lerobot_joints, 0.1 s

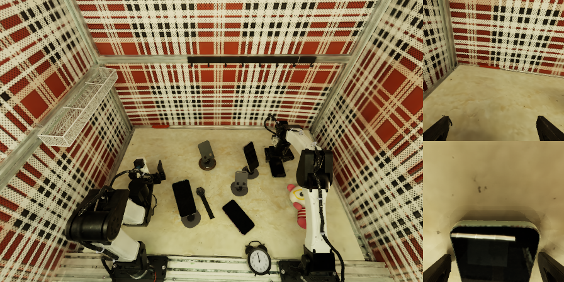R joints 1 144 124 -66 -1 -1, 500 -290 15, 5 1 -100, 4 -100 -1, 88. L joints -1 92 11 77 -8 -5, 367 329 147, 99 14 -8, 15 -99 7, 89. Camera -101 31 841, 66 3 -75, 3 -100 -1
{"right_j1.pos": 1.4, "right_j2.pos": 144.1, "right_j3.pos": 123.7, "right_j4.pos": -65.8, "right_j5.pos": -0.6, "right_j6.pos": -0.8, "right_grip.pos": 99, "left_j1.pos": -0.5, "left_j2.pos": 91.7, "left_j3.pos": 11.0, "left_j4.pos": 76.5, "left_j5.pos": -7.9, "left_j6.pos": -4.8, "left_grip.pos": 100}

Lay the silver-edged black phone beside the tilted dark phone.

{"right_j1.pos": 1.4, "right_j2.pos": 143.6, "right_j3.pos": 123.2, "right_j4.pos": -65.5, "right_j5.pos": -0.6, "right_j6.pos": -0.7, "right_grip.pos": 100, "left_j1.pos": -0.5, "left_j2.pos": 91.7, "left_j3.pos": 11.0, "left_j4.pos": 76.5, "left_j5.pos": -7.9, "left_j6.pos": -4.8, "left_grip.pos": 100}
